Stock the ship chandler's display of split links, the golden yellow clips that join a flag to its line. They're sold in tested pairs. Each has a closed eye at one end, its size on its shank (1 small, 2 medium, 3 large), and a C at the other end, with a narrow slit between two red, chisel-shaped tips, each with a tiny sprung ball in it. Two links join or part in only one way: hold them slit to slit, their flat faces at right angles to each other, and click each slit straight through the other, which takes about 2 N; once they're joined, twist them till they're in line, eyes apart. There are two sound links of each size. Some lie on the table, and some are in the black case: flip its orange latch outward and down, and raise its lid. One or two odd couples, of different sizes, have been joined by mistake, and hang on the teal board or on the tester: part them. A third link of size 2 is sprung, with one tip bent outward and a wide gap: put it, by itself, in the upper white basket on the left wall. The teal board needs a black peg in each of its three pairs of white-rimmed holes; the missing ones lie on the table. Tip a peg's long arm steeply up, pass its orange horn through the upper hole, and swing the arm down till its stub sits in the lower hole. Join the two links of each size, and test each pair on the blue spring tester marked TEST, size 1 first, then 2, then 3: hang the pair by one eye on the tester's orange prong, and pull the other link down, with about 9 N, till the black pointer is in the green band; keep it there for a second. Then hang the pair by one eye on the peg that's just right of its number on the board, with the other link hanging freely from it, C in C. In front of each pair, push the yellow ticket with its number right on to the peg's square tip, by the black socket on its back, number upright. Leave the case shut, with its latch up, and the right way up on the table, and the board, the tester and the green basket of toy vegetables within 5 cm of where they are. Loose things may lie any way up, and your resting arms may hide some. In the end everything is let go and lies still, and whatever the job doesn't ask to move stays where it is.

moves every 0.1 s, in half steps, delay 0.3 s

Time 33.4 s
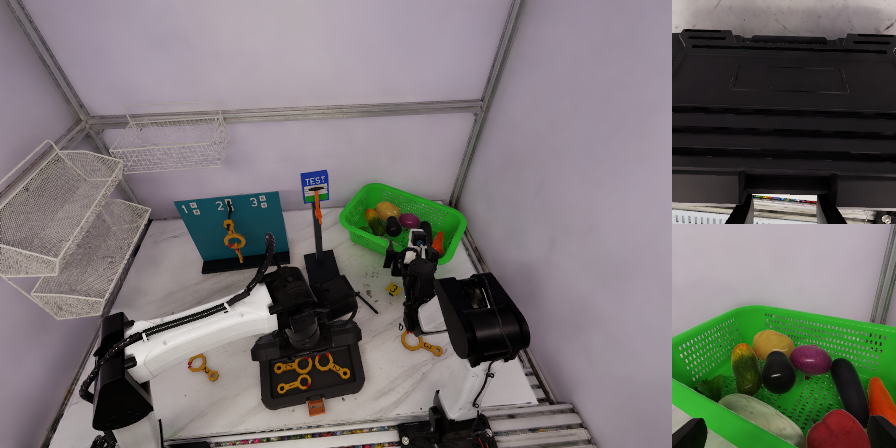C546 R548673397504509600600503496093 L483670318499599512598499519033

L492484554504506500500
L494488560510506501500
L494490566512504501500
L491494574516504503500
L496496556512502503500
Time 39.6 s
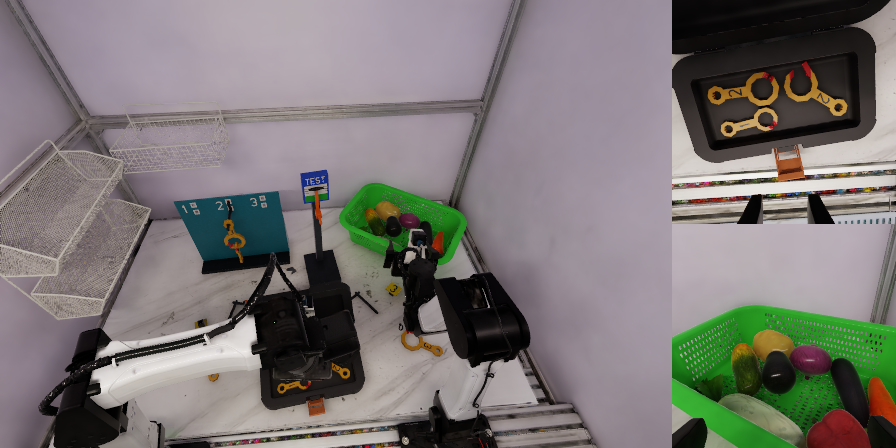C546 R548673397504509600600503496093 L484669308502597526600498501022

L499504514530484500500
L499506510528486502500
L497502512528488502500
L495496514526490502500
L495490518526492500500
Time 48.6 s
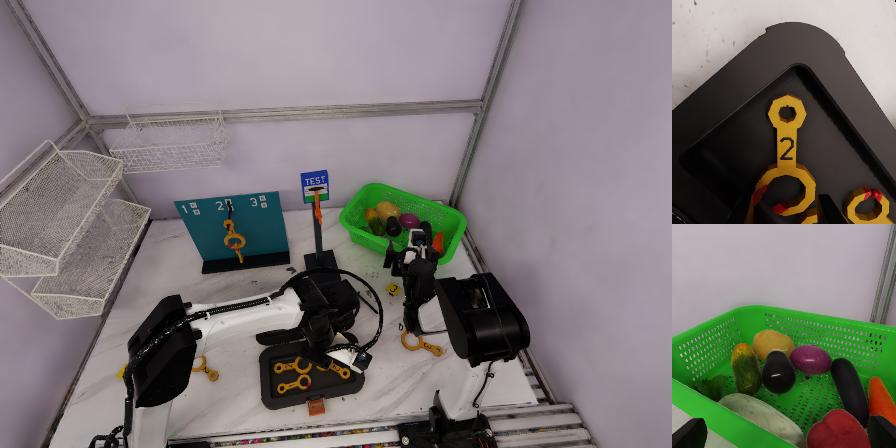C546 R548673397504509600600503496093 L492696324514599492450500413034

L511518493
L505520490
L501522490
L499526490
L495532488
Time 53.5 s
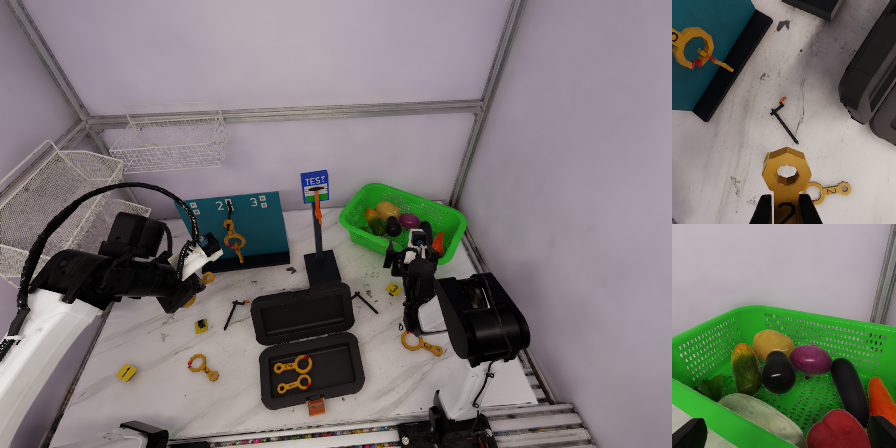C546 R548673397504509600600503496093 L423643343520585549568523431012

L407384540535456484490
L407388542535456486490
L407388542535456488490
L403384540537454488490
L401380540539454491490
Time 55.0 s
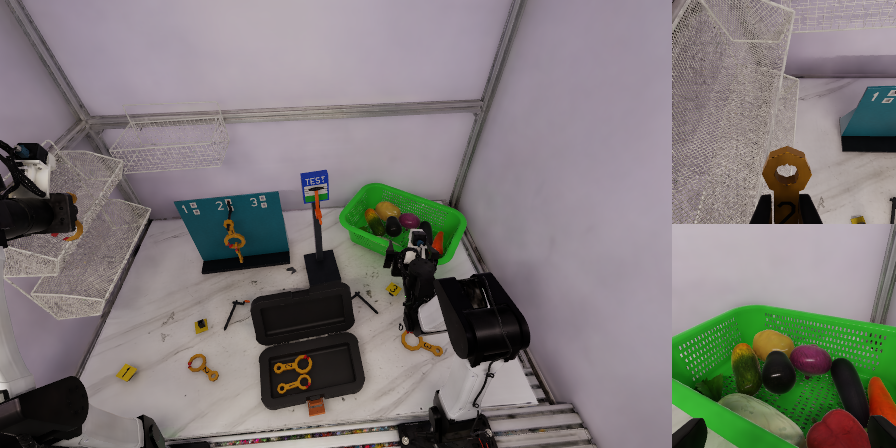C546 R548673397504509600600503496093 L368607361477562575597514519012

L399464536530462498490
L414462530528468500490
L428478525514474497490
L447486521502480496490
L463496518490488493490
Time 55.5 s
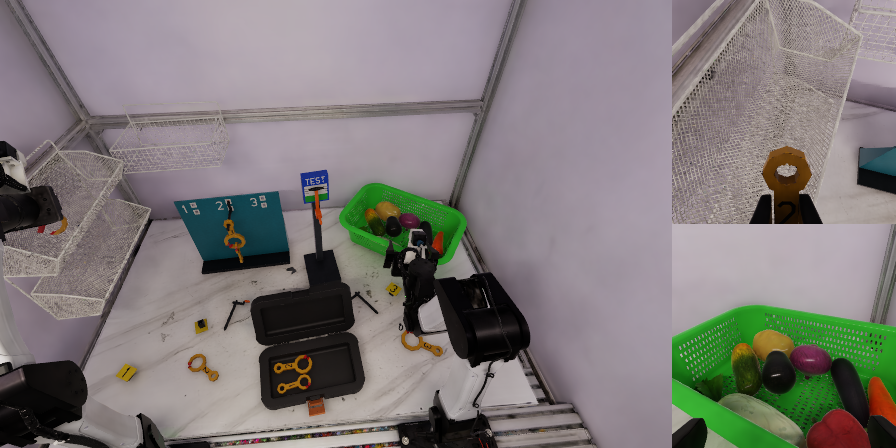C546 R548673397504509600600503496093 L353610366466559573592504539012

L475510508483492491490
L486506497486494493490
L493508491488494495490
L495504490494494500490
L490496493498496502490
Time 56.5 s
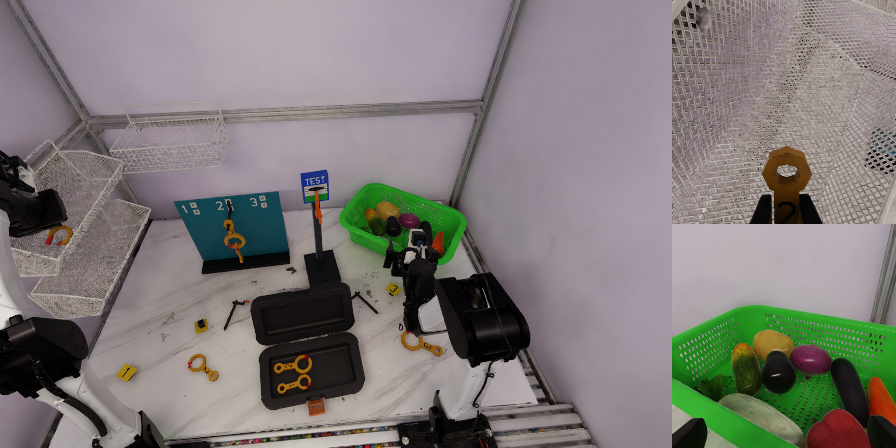C546 R548673397504509600600503496093 L347624370471578556588500547012

L486478505509496509490
L486482505510496507490
L488478505510498507490
L488478505510498507490
L488478505510498507490
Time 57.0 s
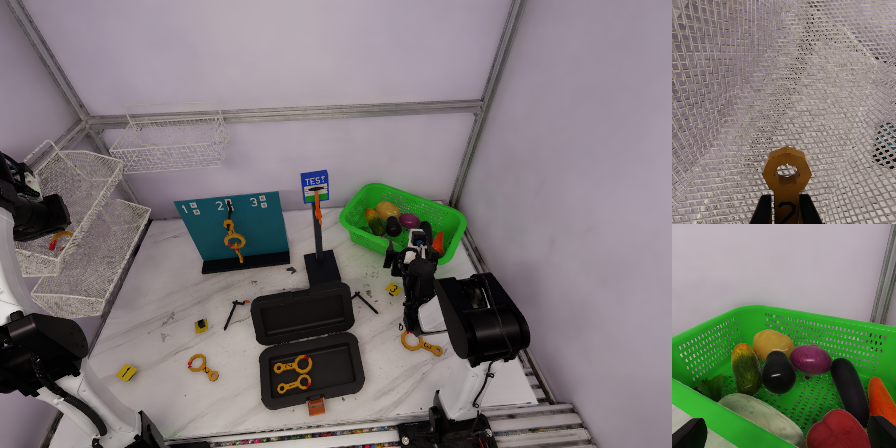C546 R548673397504509600600503496093 L346627369471580552588501548012

L488478505510498507490
L488478505510498507490
L488478505510498507490
L489478507508498507490
L494478506508498507490
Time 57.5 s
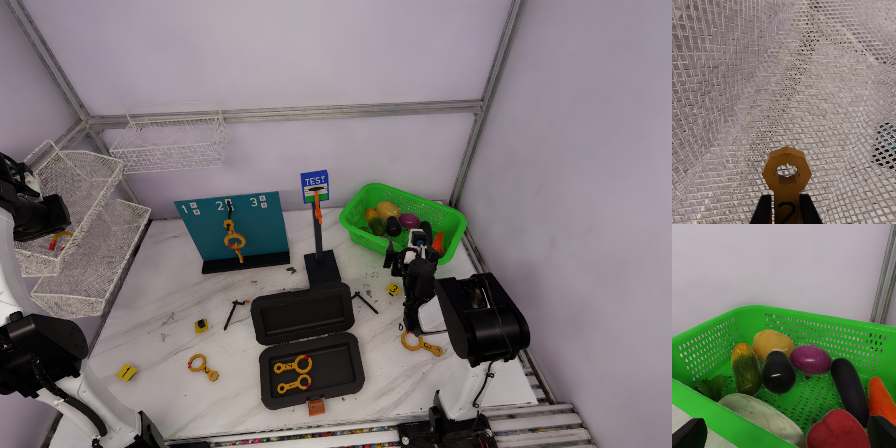C546 R548673397504509600600503496093 L346627369471580553588501548012

L494480506508498505490
L494480506508500505490
L498482502506500504490
L498486500
L498488498
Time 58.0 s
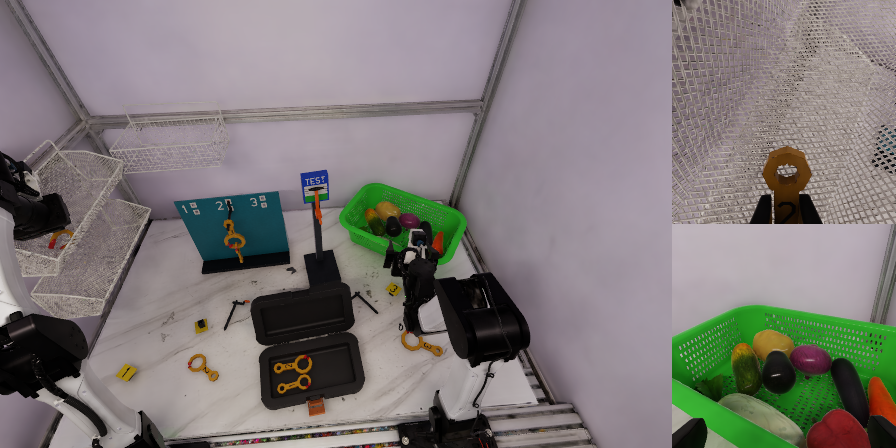C546 R548673397504509600600503496093 L346627370470579554588501548012

L500488498
L500488498
L500490496
L500496496
L502502496
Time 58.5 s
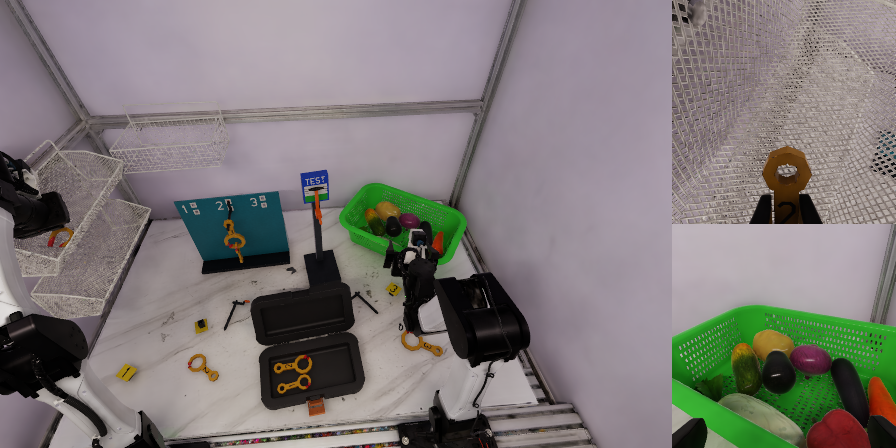C546 R548673397504509600600503496093 L345625371469577555588501548012

L502502496
L502502496
L500502496
L502502496
L500504496
L500504498
L500506498
L500508500
L500508500
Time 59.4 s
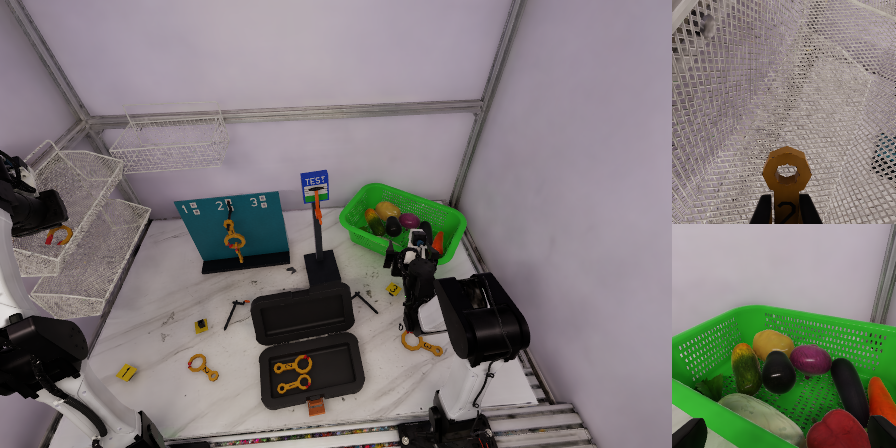C546 R548673397504509600600503496093 L345624371468576556588501548012

L500506500
hold
hold
R479492491491490491462 L500502500500500498521
R455484481483478485462 L500502500500500498521
R442476474477472480479 L498472498508498505517
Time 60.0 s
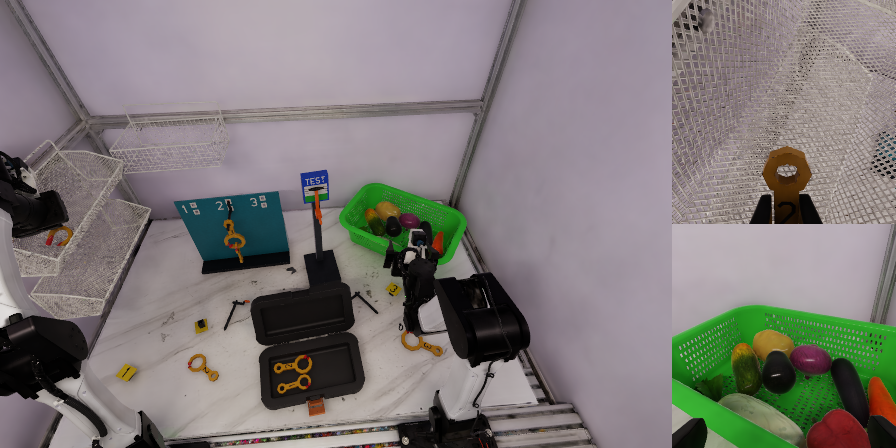C546 R548673397504509600600503496093 L345624370468577556588501548012

R432474471475466476500 L494440496517498509500
R445494478475472478500 L494430496519498511500
R445502478472470476500 L496410494533498518500
R440500474470468476500 L503404492541500521500
R428486467470462474500 L505398492548500525500
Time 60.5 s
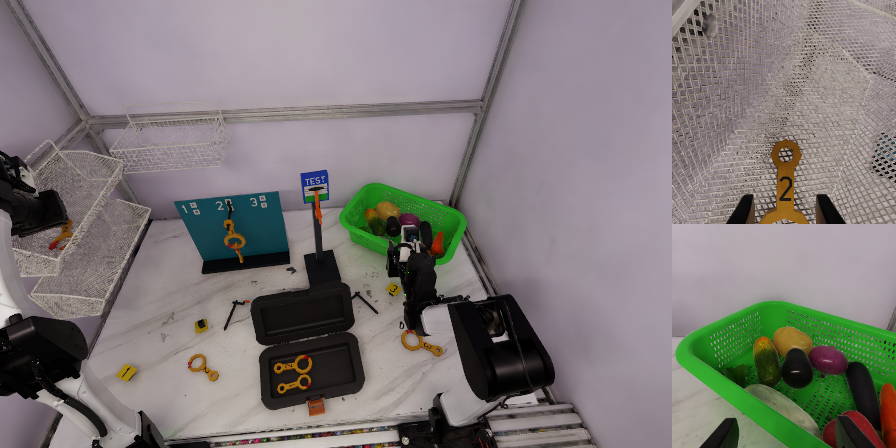C546 R541668393493516599600495507056 L345623370467575557588501548032

R424476465472458474500 L498390500554500530500
R424482461472458472500 L493416512543500523500
R427490457470456472500 L489442521531502514500
R427494453468456472500 L488466525520502507500
R429488453470454474500 L491486521512502503500
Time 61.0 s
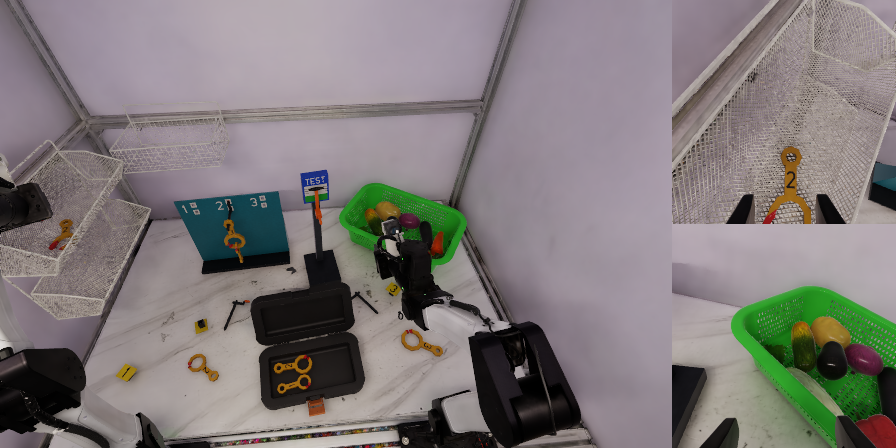C546 R529664389477532592595485529056 L347608366458557570587503550032

R429484451472454476500 L493492518508502501500
R429482447472454476500 L495492516506502500500
R429486445471452478500 L495492514
R429494445470452476500 L495496510
R433510446470452474500 L495500508
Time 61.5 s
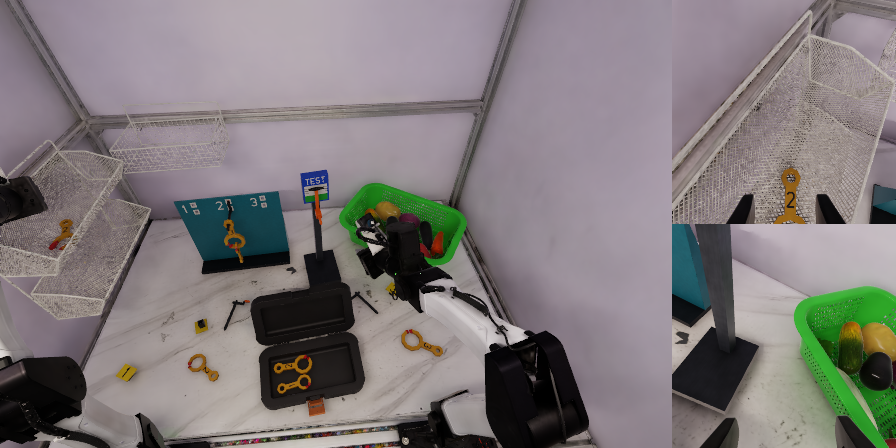C546 R516660383461549578581478555056 L346603367456549575587502550032

R436520442470452472500 L496498506
R442526440472452472500 L498496502
R444524442474452470500 L500496500
R446522444476452470500
R446522444476452472500
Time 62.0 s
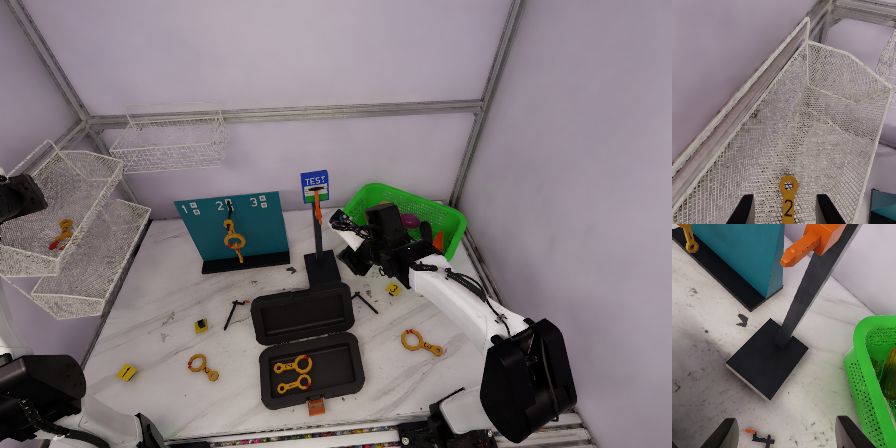C546 R502656377449564558560478577056 L345603369456548576587501549032

R448522440476452472500
R450522439476450474500
R450520439476450474500
R452520437476448474500
R456518437475452476500
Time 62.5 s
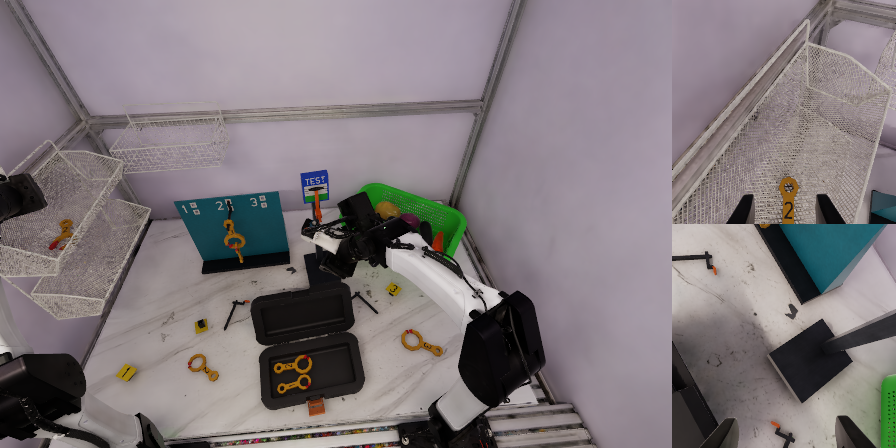C546 R490658371448577536533479592056 L345603369456548576587501549032

R464518440477456480500
R476518442477462482500
R489514451481472487500
R491512455483476489500
R491510457483478489500
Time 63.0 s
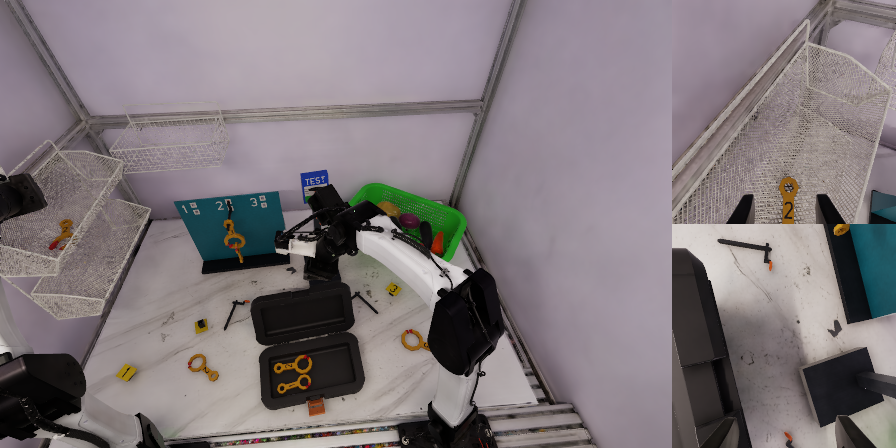C546 R479659365451586516505484599056 L345603369456548576587501549032

R487508461483478491500
R487510461483480491500
R491512459483480491500
R491510459483480491500
R493508461485482491500
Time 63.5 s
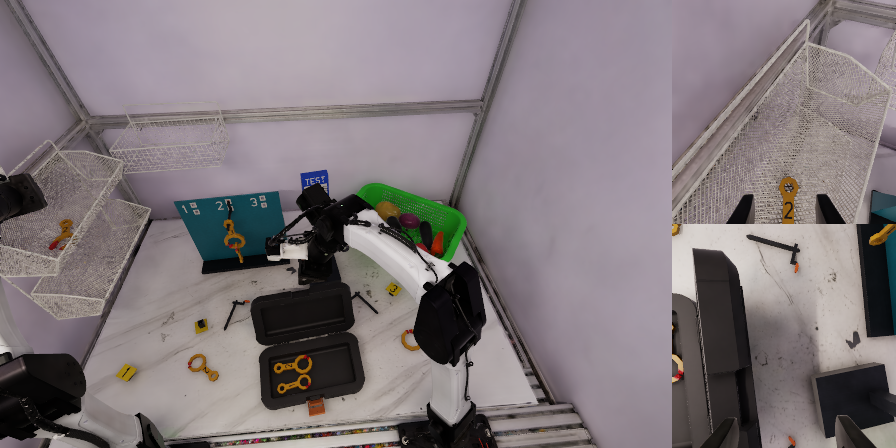C546 R476660362454588507492488599056 L345603369456548576587501549032

R496508466484486493500
R502510466484490493500
R504508470486494495500
R504506472486494495500
R504506474488494495500
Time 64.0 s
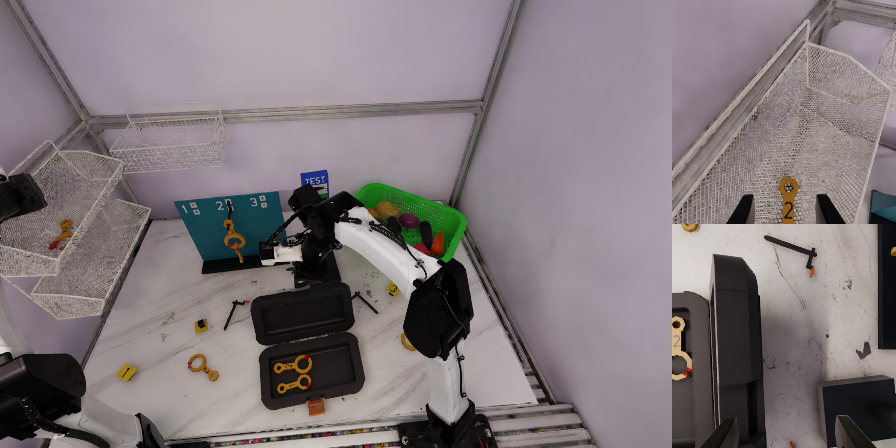C546 R474661360456590502485491598056 L345603369456548576587501549032

R504506474488494495500
R504506476488496497500
R501506482492496497500
R501502490
R500502496
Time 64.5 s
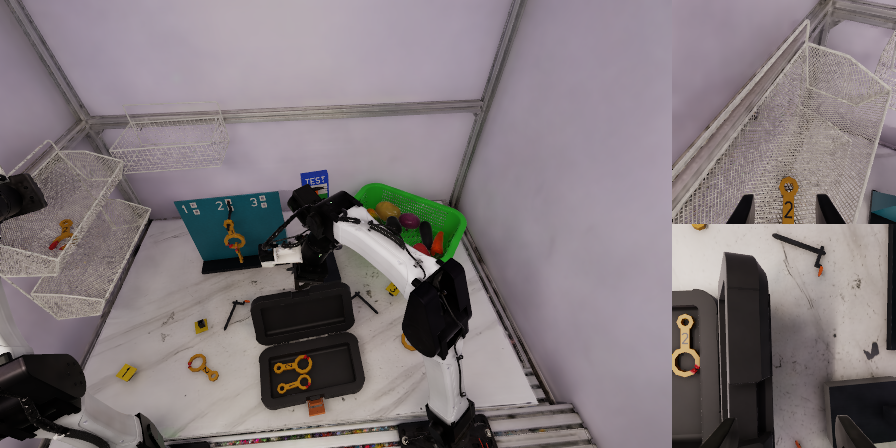C546 R474661358457590498483494598056 L345603369456548576587501549032

hold
hold
hold
R502526494
R503554488
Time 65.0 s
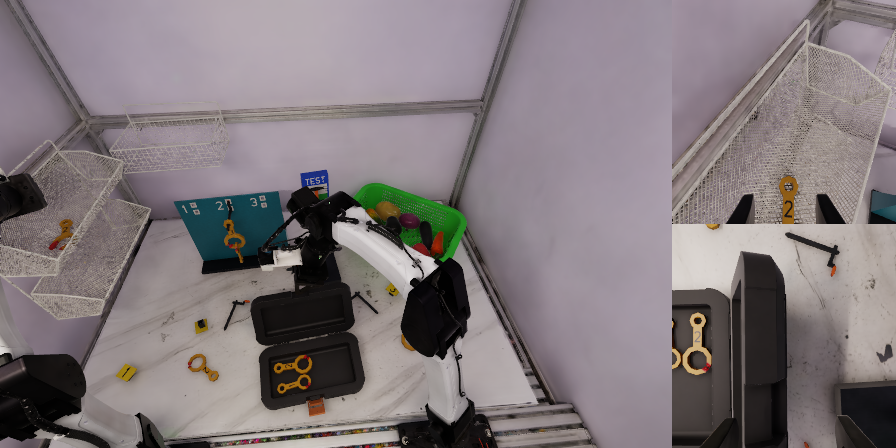C546 R474661356458591495481497598056 L345603369456548576587501549032

R506562476
R504542472508500505500
R502494466523500512500
R505466460535502514500
R509456449541504515500
R510460439543506515500
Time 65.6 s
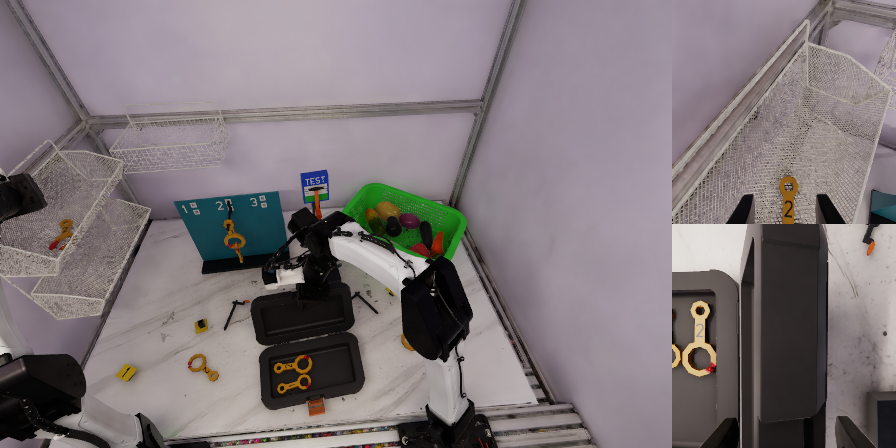C546 R475675351462592490479502598055 L345603369456548576587501549032

R512474435545508513500
R514484437545510513500
R514496443547512513500
R513504449547514515500
R513514457549516515500
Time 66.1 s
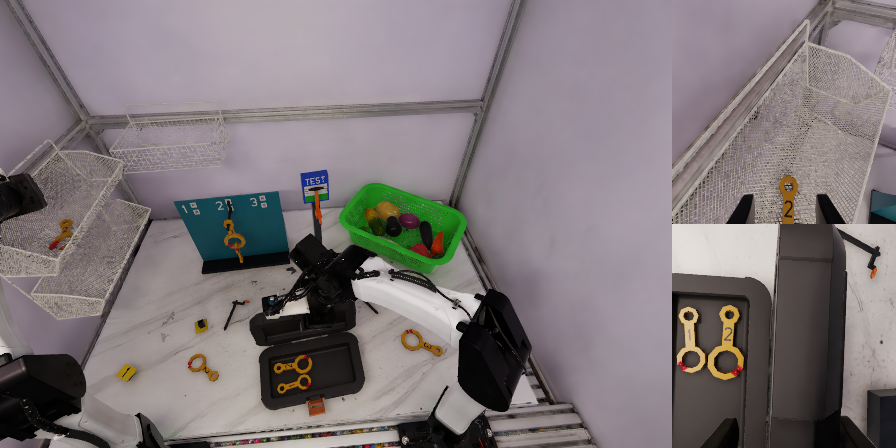C546 R478670336455589508476479595055 L345603369456548576587501549032

R512518463549518517500
R512524471551520519500
R509526479551522523500
R505526486550524525500
R503526492550524529500
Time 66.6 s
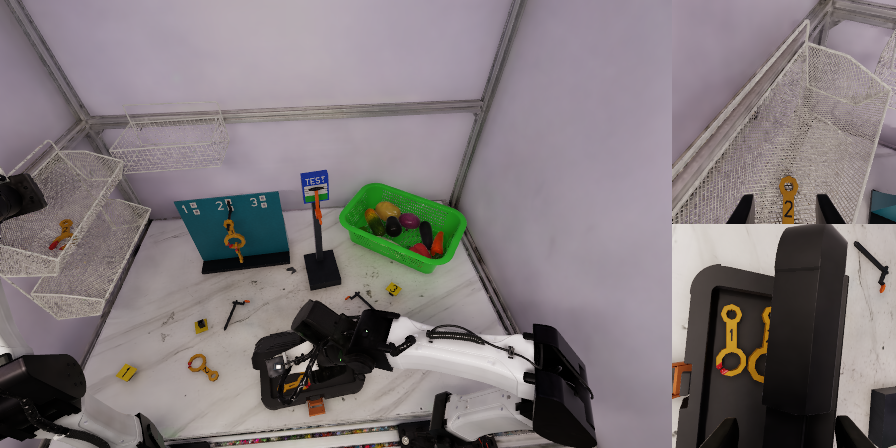C546 R481676317452583527472457586055 L345603369456548576587501549032

R498518502548524531500
R497514510544524533500
R493500514536524532500
R493498510530522530500
R498484502522520528500
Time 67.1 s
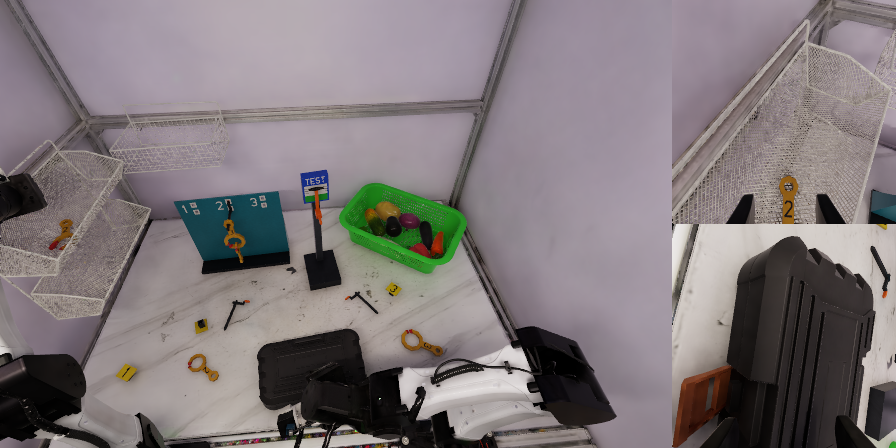C546 R484689307448573545472436571055 L345603369456548576587501549032

R502478496516520525500
R506476502513520521500
R508478507509520517500
R509478509507518514500
R510476507507516512500
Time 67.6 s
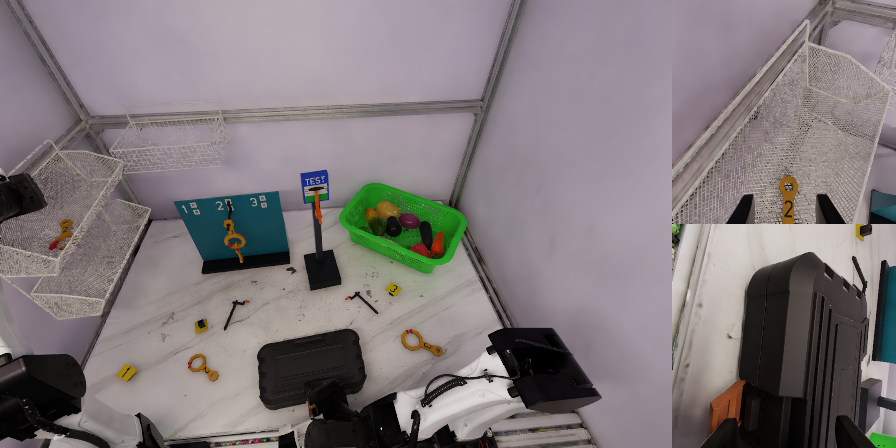C546 R483691302444562554478425563055 L345603369456548576587501549032

R508472505507514512500
R504468504507514512500
R502466502507514514500
R502468506507514514500
R501472512507516514500
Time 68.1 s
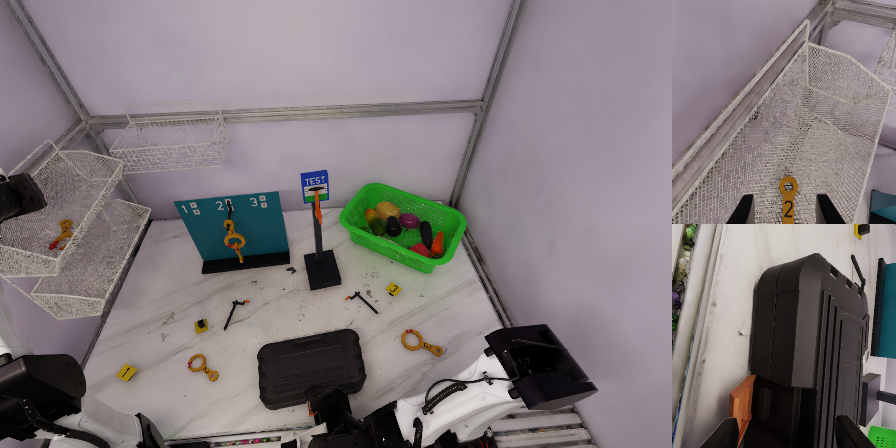C546 R485691299444561556479424562055 L345603369456548576587501549032

R501474518507516514500
R499474518507514514500
R497476516505512514500
R497476516505512514500
R497478514505510512500
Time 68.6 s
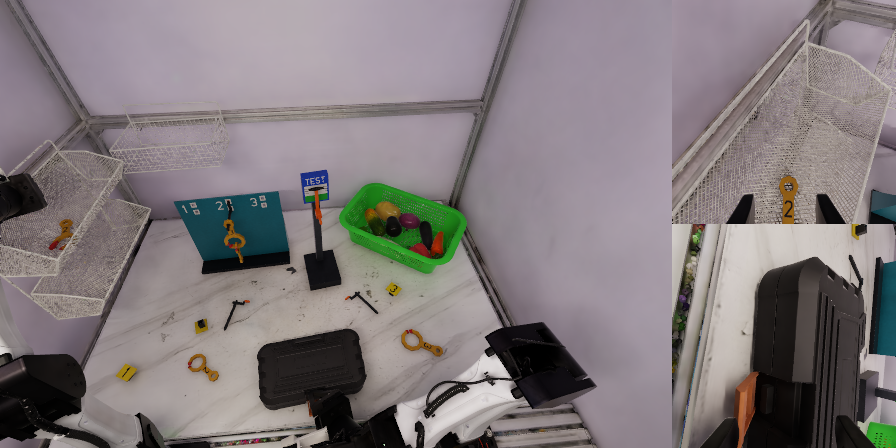C546 R485690298445561557480424562055 L345603369456548576587501549032

R497480512505508510500
R496482506503504508500
R496486504502502506500
R496492500
R496498498
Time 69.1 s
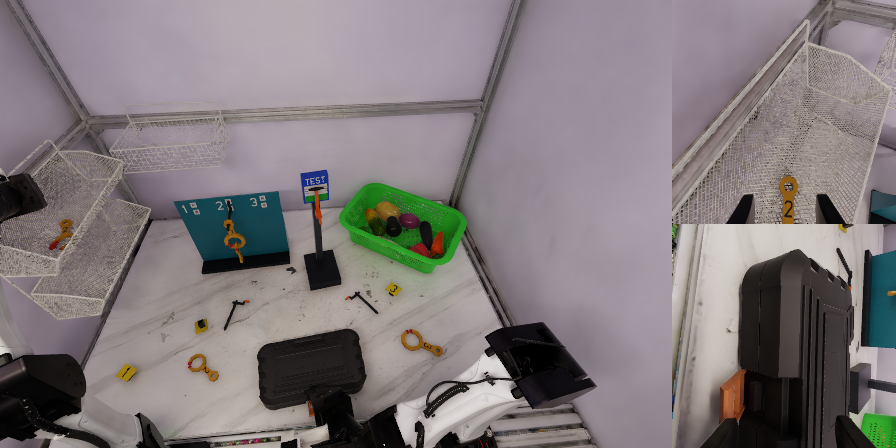C546 R486689300446558561485422561055 L345603369456548576587501549032

R498502498
hold
hold
hold
R505506490492504493460
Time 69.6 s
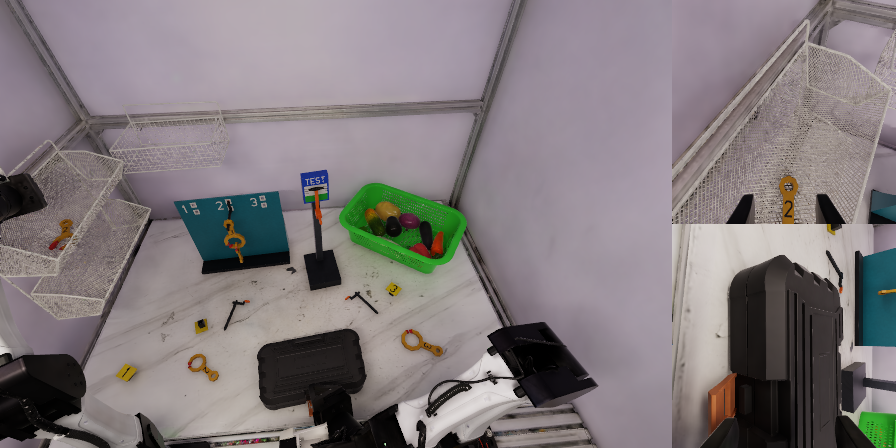C546 R485687300444555562489421560055 L345603369456548576587501549032

R509510483487506487460
R514516475481510481463
R522530473478510472484
R530540472474510468495
R536542472474510466500
R538540468472510466500
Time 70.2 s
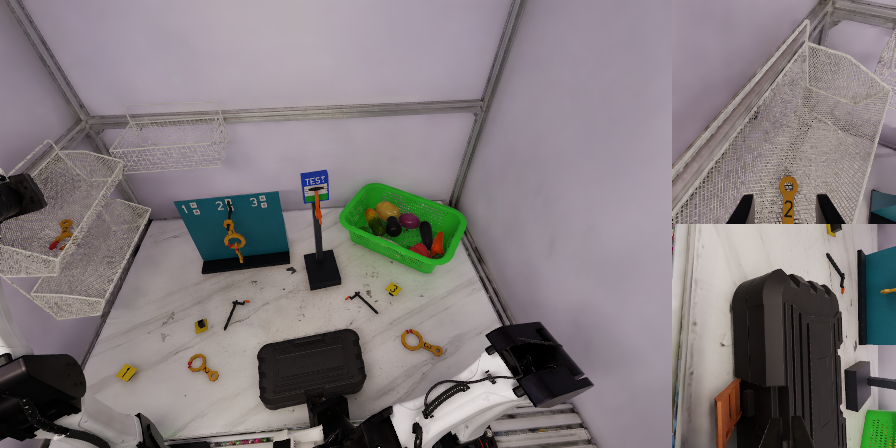C546 R483685297447559561490425565003 L345603369456548576587501549032

R538540468472512466500
R538542472474512466500
R538544476474512466500
R535560490480508471500
R530572500485506477500
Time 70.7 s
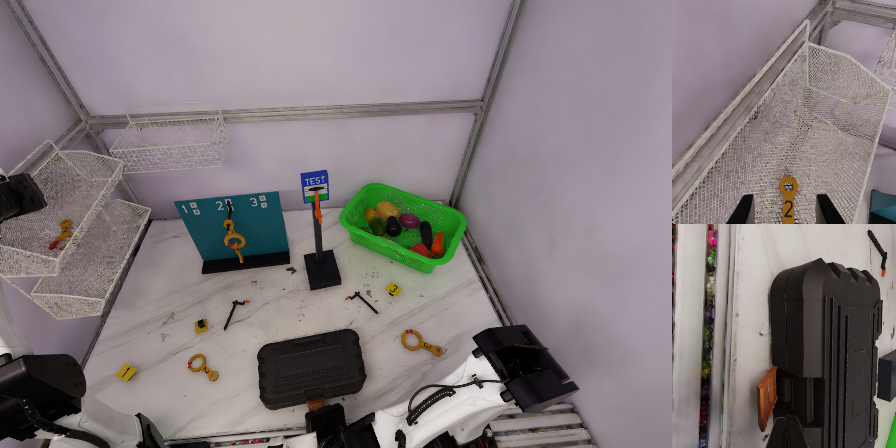C546 R485687292458573554487436576000 L345603369456548576587501549032

R525580510489504481500
R525588516493504484500
R523580516495502486500
R519570513497498488500
R517546515497498490500
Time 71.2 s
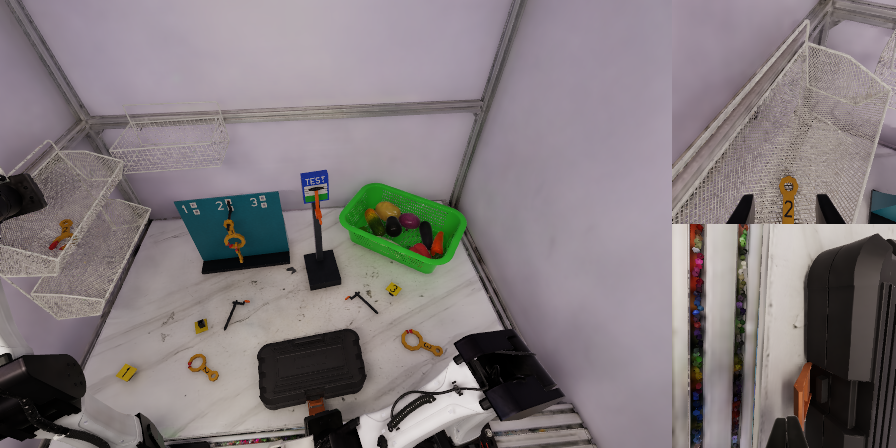C546 R486695290467581549485445582000 L345603369456548576587501549032

R517532519497496490500
R519516523497496488500
R522508526497496486500
R524498528497496486500
R522490532499496488500
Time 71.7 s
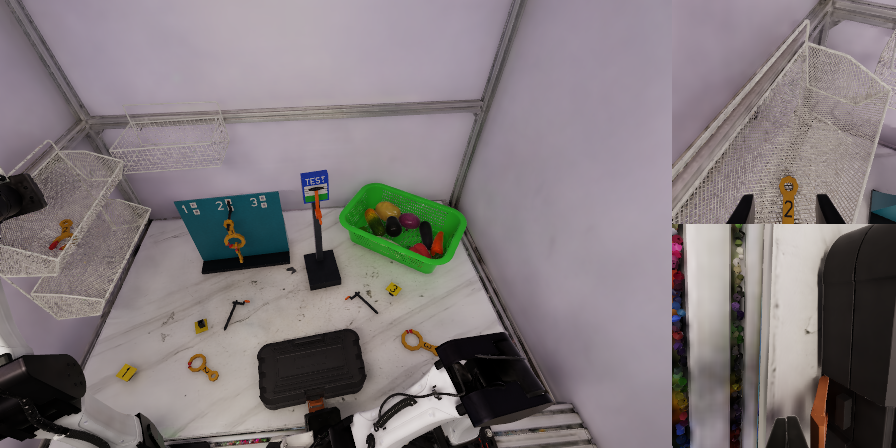C546 R485702293468581549487445583000 L345603369456548576587501549032

R520492531499496488500
R518498527499496486500
R517502521499494486500
R515502515497494488500
R515502515497496490500
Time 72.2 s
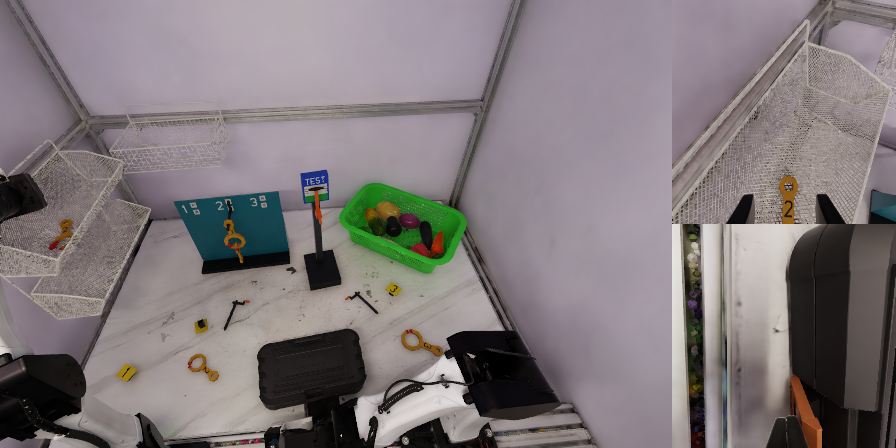C546 R485699299468581549487446583000 L345603369456548576587501549032

R513500517497496492500
R511500519499498492500
R511500513499498492500
R509502509498498494500
R509502509498498494500
